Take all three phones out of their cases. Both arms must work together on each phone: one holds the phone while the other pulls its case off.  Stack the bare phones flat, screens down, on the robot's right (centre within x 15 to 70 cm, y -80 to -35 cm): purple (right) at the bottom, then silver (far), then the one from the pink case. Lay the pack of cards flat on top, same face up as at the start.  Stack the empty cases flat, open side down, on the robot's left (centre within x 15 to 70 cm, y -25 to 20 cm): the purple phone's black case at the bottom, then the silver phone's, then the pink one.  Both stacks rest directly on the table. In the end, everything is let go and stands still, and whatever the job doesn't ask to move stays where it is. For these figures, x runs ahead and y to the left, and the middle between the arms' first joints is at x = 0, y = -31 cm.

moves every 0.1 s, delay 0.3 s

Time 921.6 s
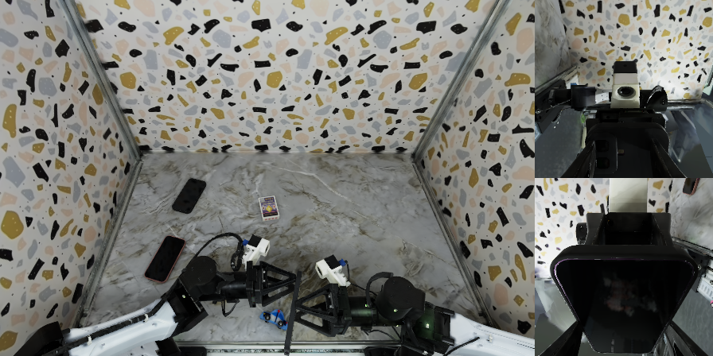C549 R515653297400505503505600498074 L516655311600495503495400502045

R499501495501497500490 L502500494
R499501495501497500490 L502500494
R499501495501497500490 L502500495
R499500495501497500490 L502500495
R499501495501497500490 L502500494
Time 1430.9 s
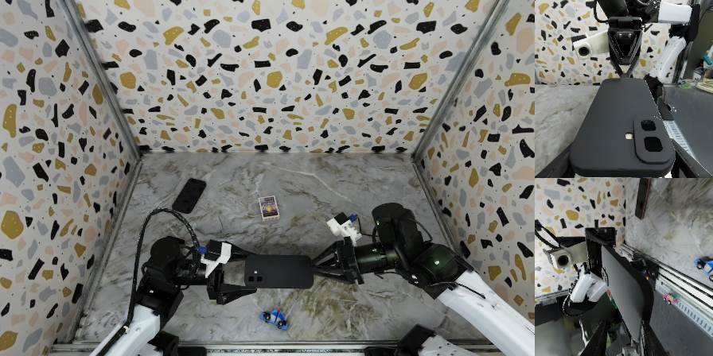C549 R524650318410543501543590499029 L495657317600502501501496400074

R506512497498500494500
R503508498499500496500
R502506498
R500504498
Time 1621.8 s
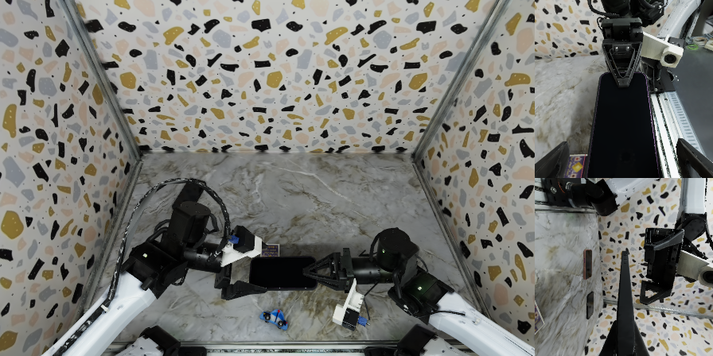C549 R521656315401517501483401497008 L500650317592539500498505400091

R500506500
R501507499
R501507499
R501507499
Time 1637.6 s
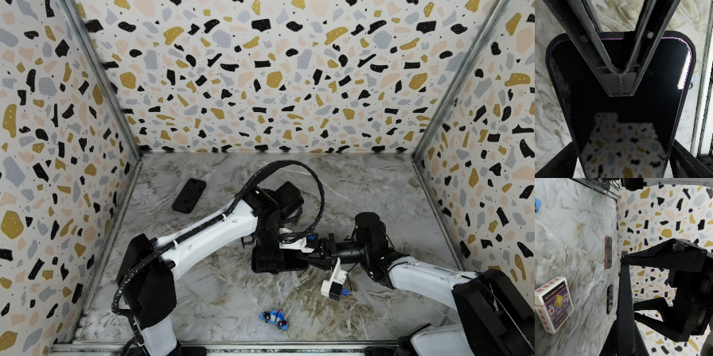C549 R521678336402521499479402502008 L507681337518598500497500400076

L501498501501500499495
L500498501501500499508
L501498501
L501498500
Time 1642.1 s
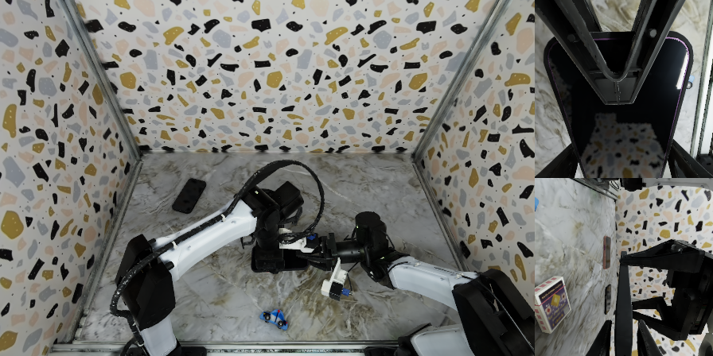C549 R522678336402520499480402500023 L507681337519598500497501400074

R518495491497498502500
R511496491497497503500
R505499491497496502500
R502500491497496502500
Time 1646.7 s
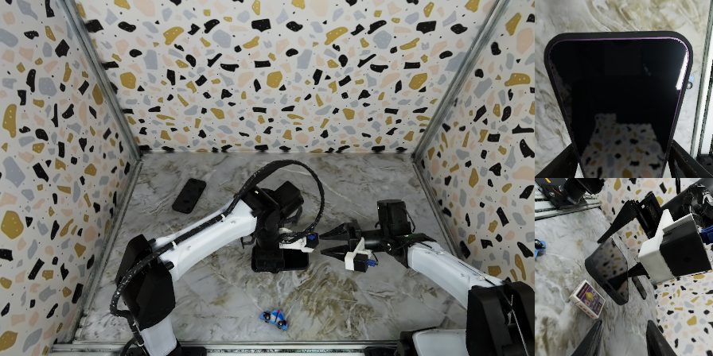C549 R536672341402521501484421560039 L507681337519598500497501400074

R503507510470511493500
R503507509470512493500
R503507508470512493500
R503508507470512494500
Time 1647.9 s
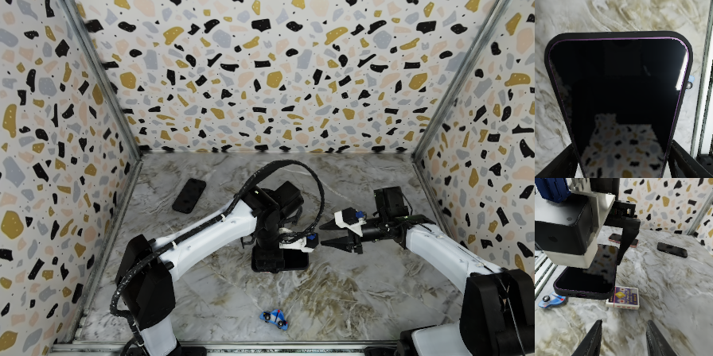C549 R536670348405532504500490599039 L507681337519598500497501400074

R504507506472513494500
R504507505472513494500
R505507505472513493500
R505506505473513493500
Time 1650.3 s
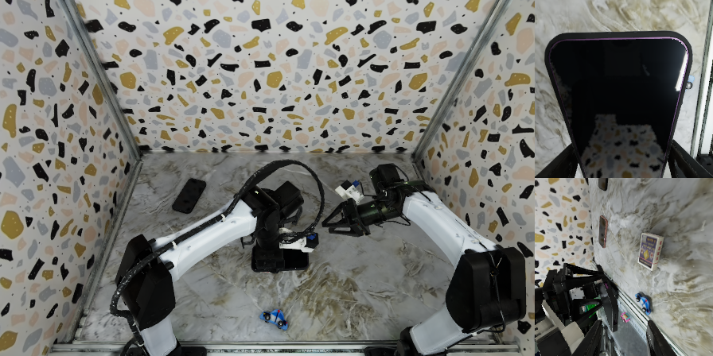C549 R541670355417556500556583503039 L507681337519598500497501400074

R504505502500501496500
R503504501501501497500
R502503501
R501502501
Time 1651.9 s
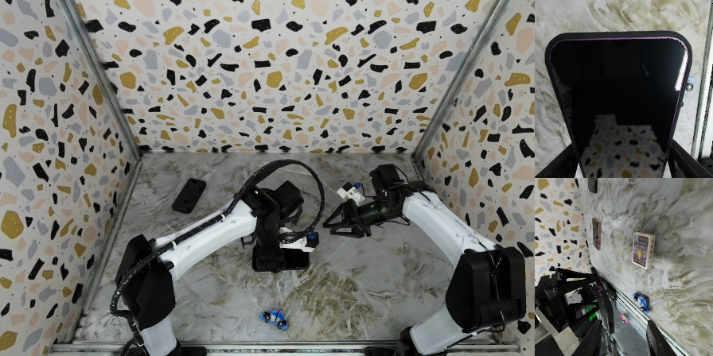C549 R542671356419559501559581499039 L508681338521598500498501400074

L512495510503504468490
L513495510503505467490
L513494510503505467490
L513492511503505466490
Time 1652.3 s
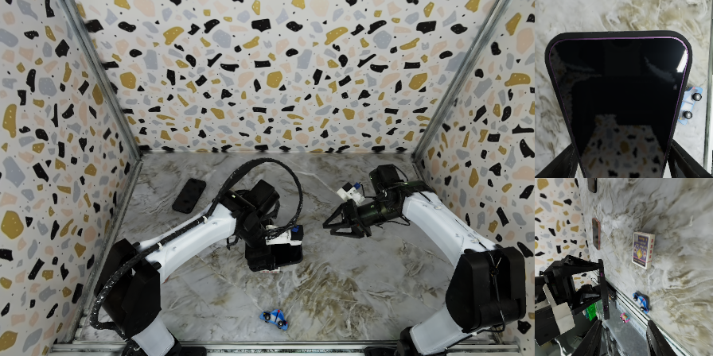C549 R542672356419559501559581498039 L505685341541591499503498400074

L514489511504505465490
L513488510505505465490
L513486510506505464490
L512484510506505464490
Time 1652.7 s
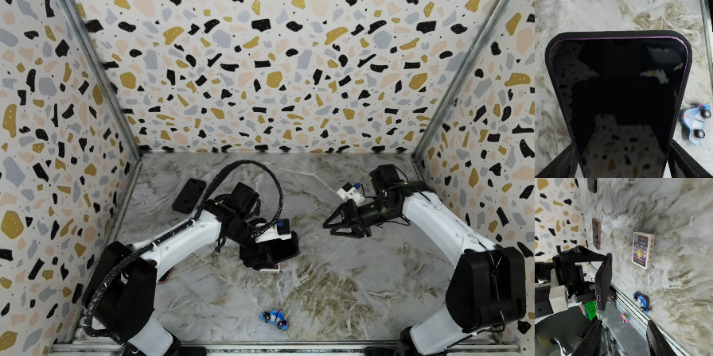C549 R542672356419559501559581498039 L505689345562578499504496400074

L511484510506505464490
L510485510505505464490
L509489509504505465490
L508489509504505465490
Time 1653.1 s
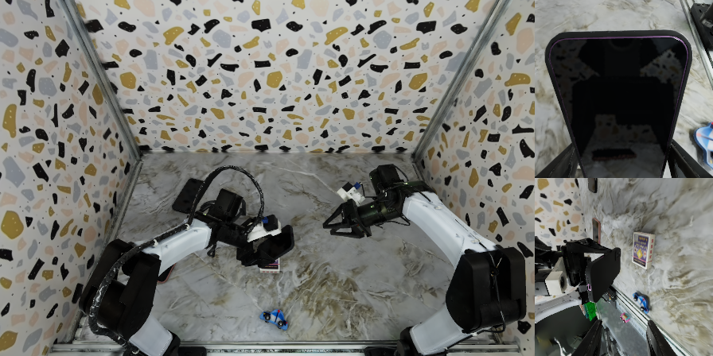C549 R542671355419559501559581499039 L505690349581558501504496400074

L506486509505505465490
L505485505507505472490
L503485501508506480490
L502486497509506486490
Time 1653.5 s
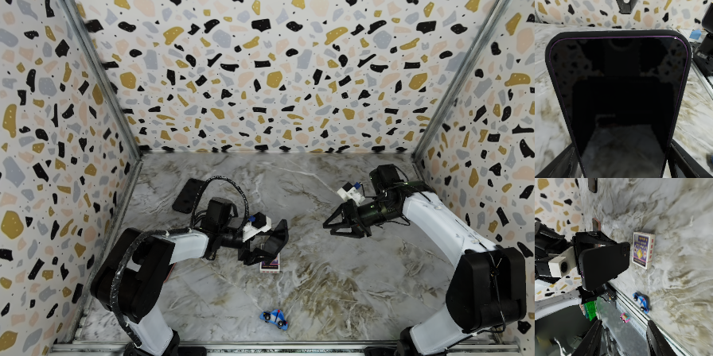C549 R542671355419559501559581499039 L507692353594533503506493400074

L500491495508505491490
L498499493506504494490
L497504492504504496490
L497507493503503497490
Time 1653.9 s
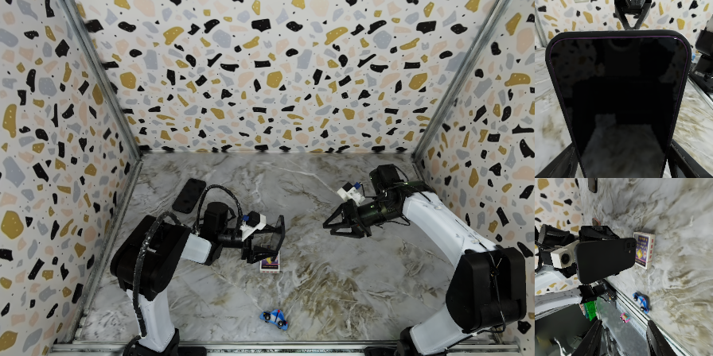C549 R542671355419559501559581499039 L509692356599517503504494400074

L497507493503503498490
L497505493503502498490
L497503493503503498490
L496502493503503498490
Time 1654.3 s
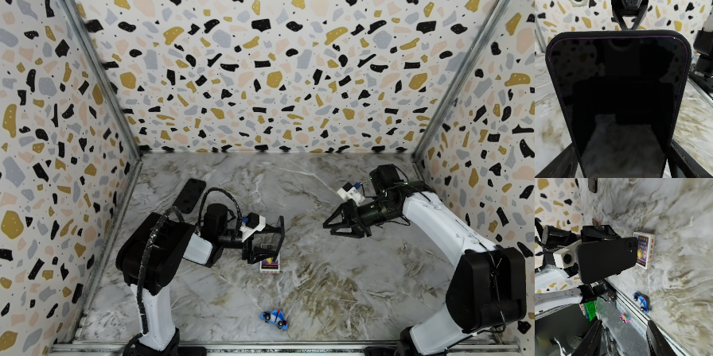C549 R542671355419559501559581499039 L509693356599515502502496400074

L497501493503502498490
L497500493503502498490
L497501493502502498490
L497501494502502498490
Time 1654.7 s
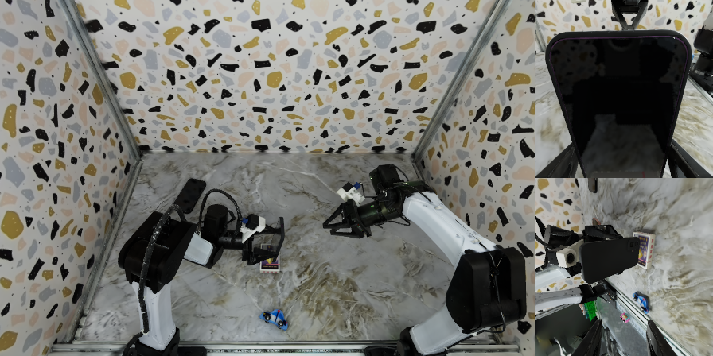C549 R542671355419559501559581499039 L509694356599515502502496400074

L498500496
L499499498
hold
hold
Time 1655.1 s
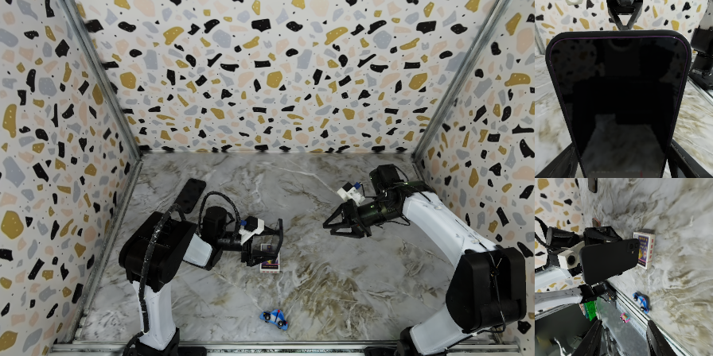C549 R542671355419559501559581499039 L508694354599513501501498400074

hold
hold
hold
R488498500
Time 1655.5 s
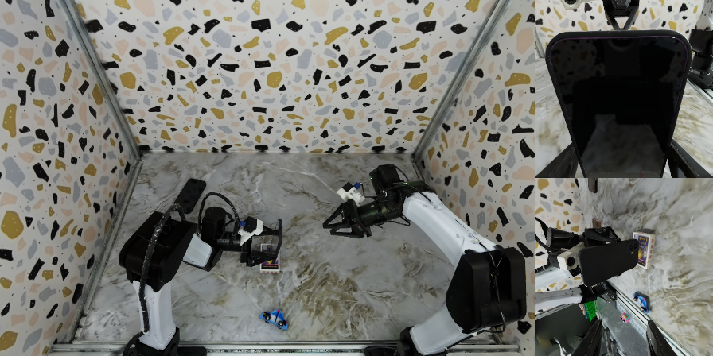C549 R542671355419559501559581499039 L508694354599512500500499400074

R475497499
R465495501
R459495501
R464496506
R470497509503503498500
R475497511503504497500
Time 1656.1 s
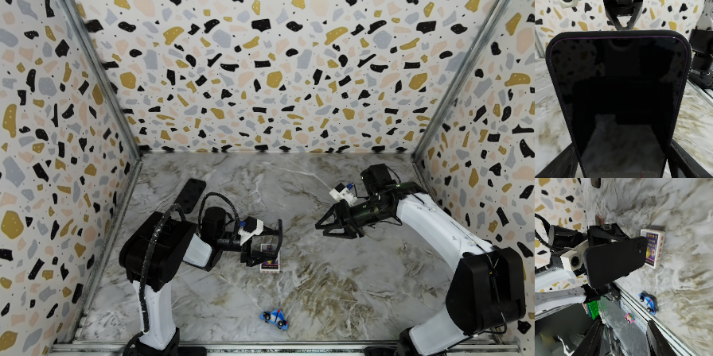C549 R535670354419558498558581498039 L508694354599512500500499400074

R483498512504504497500
R485498513504503498500
R486498514505503498500
R485498513505502498500
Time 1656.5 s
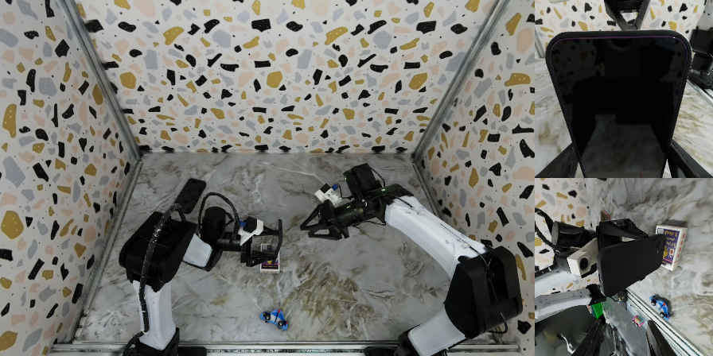C549 R525669352418558497558582497039 L508694354599512500500499400074

R485498513505502498500
R485498514505502498500
R485498515506502498500
R485498515506502498500
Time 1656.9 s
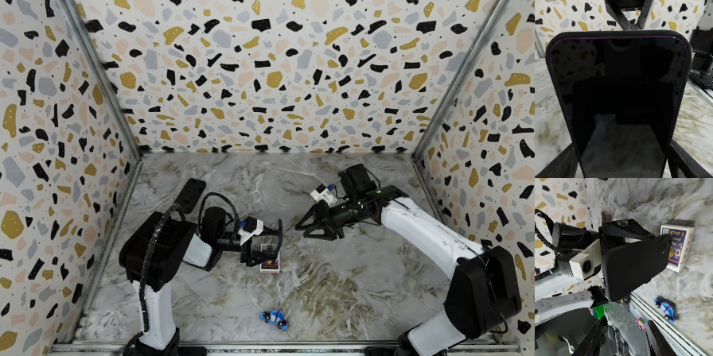C549 R522669352418558497558582495039 L508694354599512500500499400074

R487499515505502498500
R490499515505502498500
R492500516505502498500
R493500515506502498500
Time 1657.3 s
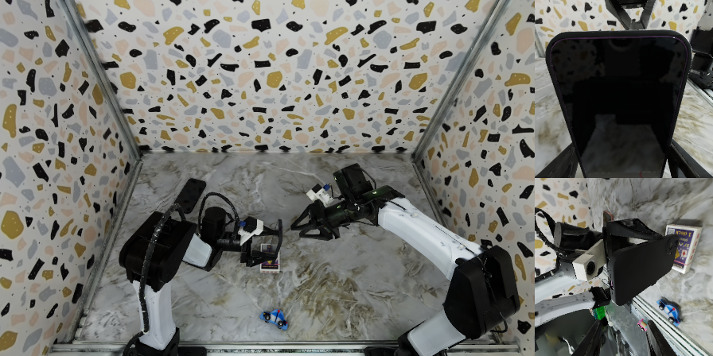C549 R519669352418558497558581496039 L508694354599512500500499400074

R493500514506501498500
R494500514506501498500
R494500513505501498500
R495500511505501498500
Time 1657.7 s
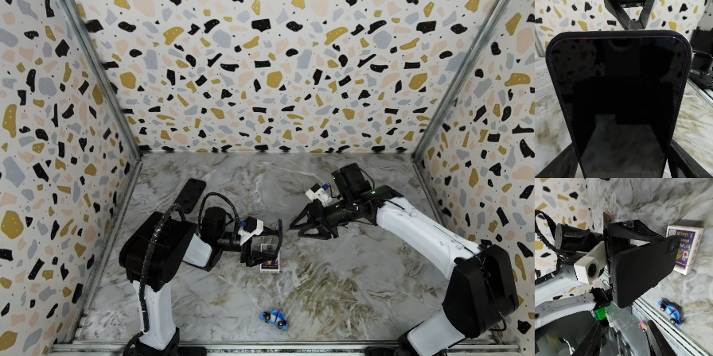C549 R519669352419558498558581495039 L508694354599512500500499400074

R497500507503501499500
R499500504
R499500502
hold
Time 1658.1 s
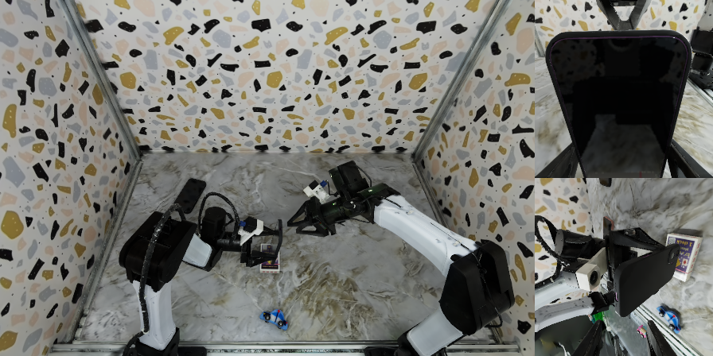C549 R518669355419559500559581498039 L508694354599512500500499400074

hold
hold
hold
R500501499 L500502500
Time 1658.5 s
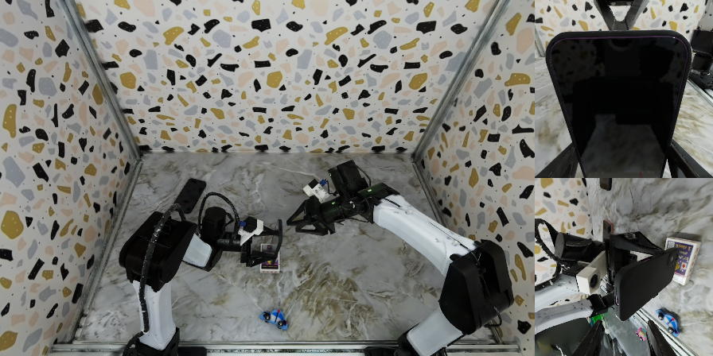C549 R517669356420560501560580498039 L508694354599512500500499400074

R500503499 L500504500
R500505499 L500506500
R500508499 L500506500
R500510498 L500504500
R501513497 L500502501
R502513496 L501502501503500499490
R502513495 L501502502503500499490
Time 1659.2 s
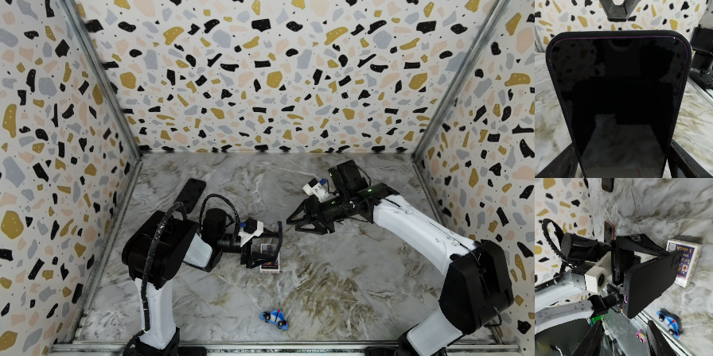C549 R517668357419559502559581499039 L508696354599513500500496400074

R502511495 L501500501503500499490
R503511495
R503511495497500499500
R503511494497500499500
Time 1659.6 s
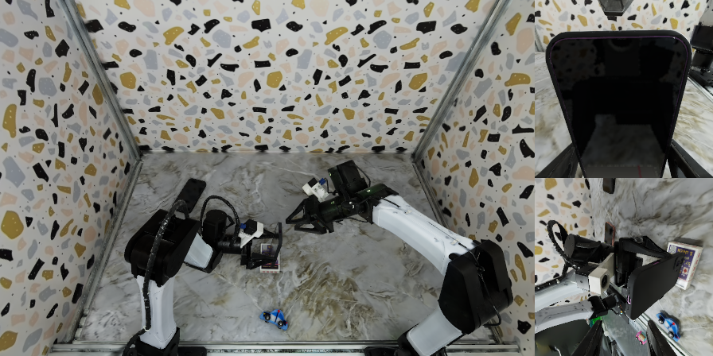C549 R517669357419558503559581500039 L508697354599513500500496400074

R502509495
R501504497
hold
hold
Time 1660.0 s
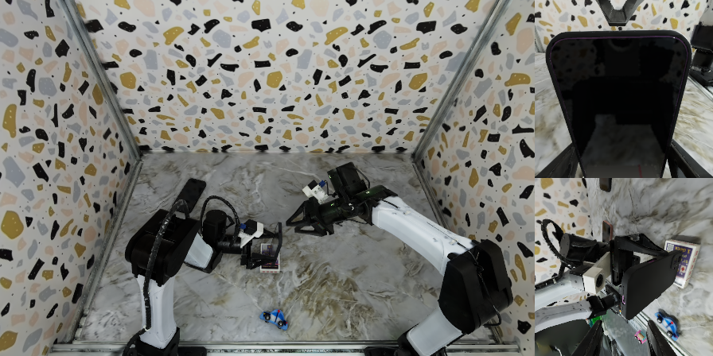C549 R517671356419559502559581498039 L508697354599513500500497400074

hold
R512491499
R523482499
R527481499505498499500
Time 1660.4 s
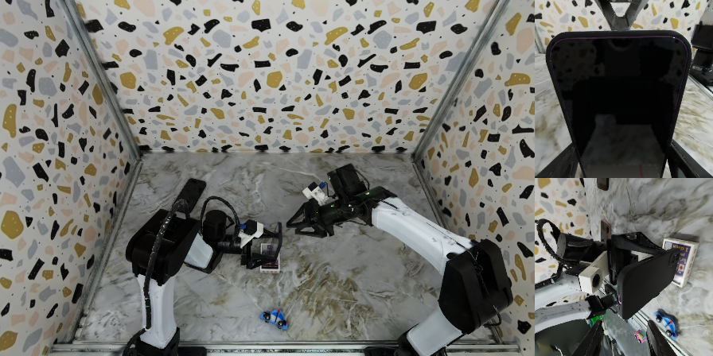C549 R517672356420559502559580498039 L508698354599513500501498400074

R527478502512496499500
R512485502520494499500 L497491502
R501494503525492498500 L494482503
R495504506529493496500 L491473504
R493511508530495495500 L489465506
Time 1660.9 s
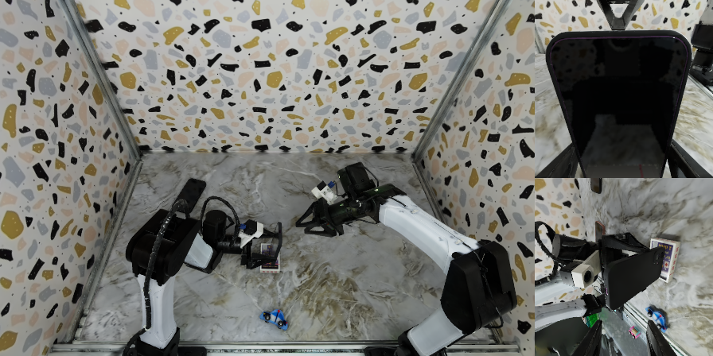C549 R524671357421561503561579500039 L508698354599513500501498400074

R491509511532496496500 L490458508499499499490
R491504515534497497500 L491456509495498500490
R491498518536497498500 L496465509488495500490
R491495518536498498500 L500475510482492501490
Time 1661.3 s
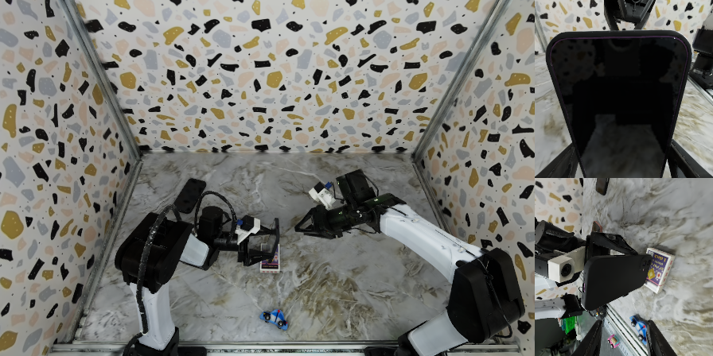C549 R523676356423563510563575520039 L505693355599514503503496400074

R491492516536499499500 L502485511478488500490
R491489515536500500500 L503488513477486500490
R492485514537501501500 L503484513478485498490
R493482515537501502500 L503482512480484497490
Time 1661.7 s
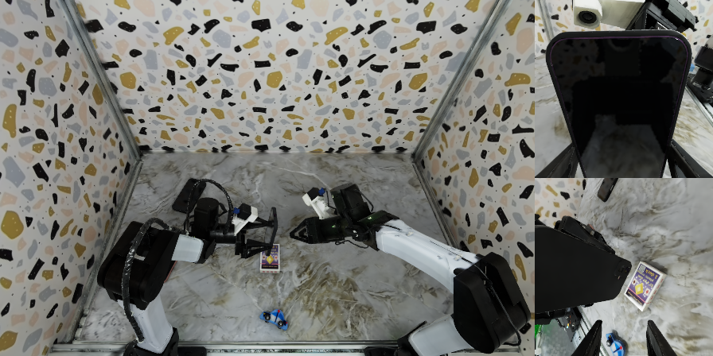C549 R520682356425562522565564541039 L504686358599515507509486401074

R494478514538502503500 L502481512481483495490
R494474513538503503500 L502480512482483494490
R496470509538504504500 L501478513483483493490
R498466507538505506500 L500475513484483491490
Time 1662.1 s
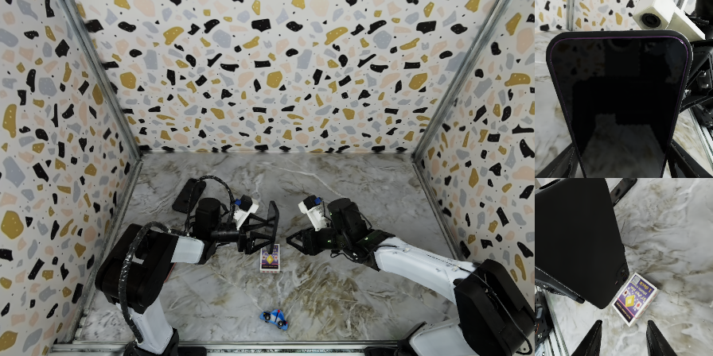C549 R518685355425556535564549559039 L504686361597519518524462411074

R502462505537506507500 L499473513485483490490
R504460503537507508500 L499472513485483489490
R507456500537508510500 L499471513486483487490
R509454497536509511500 L498469512487483486490
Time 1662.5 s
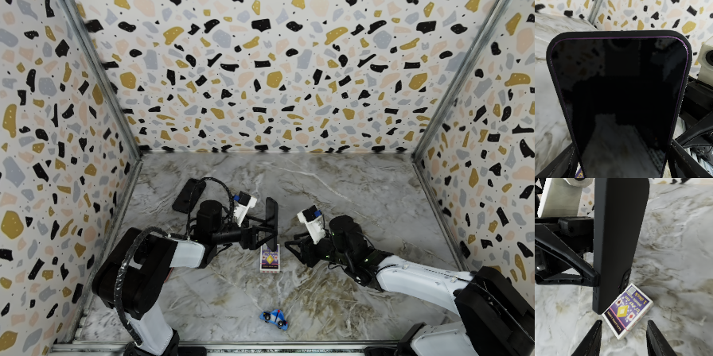C549 R517685353425544549564531570039 L505685364593521529536442427074

R514451494536511512500 L497468512488483485490
R517447492535511514500 L497466512489483484490
R515451497528510513500 L498467510495487487490
R510456504520509511500 L497467510496487486490
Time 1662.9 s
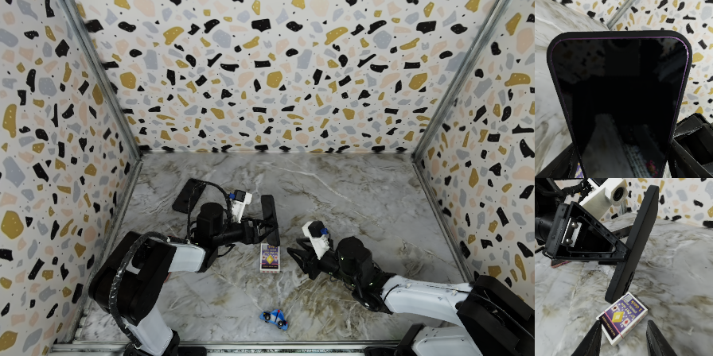C549 R519683348425528560565513575039 L504684366589522539541425448074

R506462508514507509500 L496466510495486485490
R505470507510505507500 L495463510493485482490
R504476506508504506500 L495460509493485480490
R504478505506504506500 L494458510493485479490
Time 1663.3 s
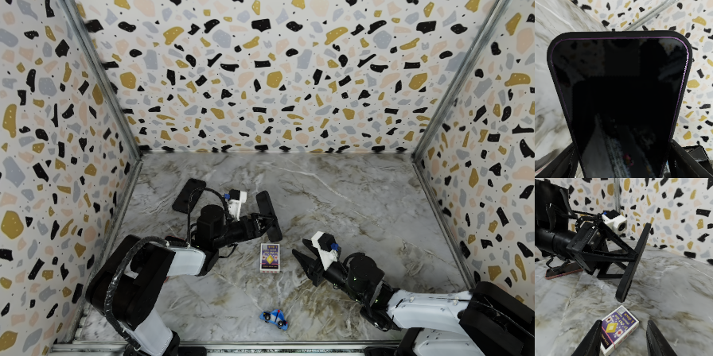C549 R522677345427510567568502574039 L503682368585520548540415466074

R503482504505503505500 L493458509494485478490
R502488503503502503500 L493459508495485478490
R501494502 L493460507496487479490
R499498501 L493461507499489481490
